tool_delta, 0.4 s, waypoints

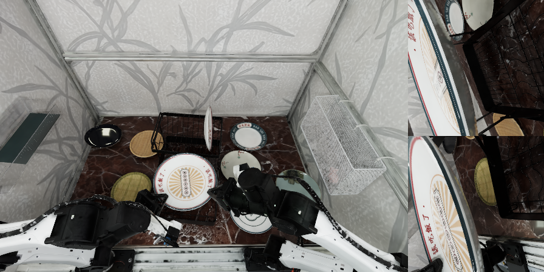R 32 590 254, -73 55 41, 48 83 -27, 5. L -114 592 235, 49 57 66, -38 82 -42, 5. Camera 887, 1 78 63, 100 -1 0

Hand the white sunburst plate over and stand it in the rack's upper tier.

R501498500501500500495 L506497501501504500495
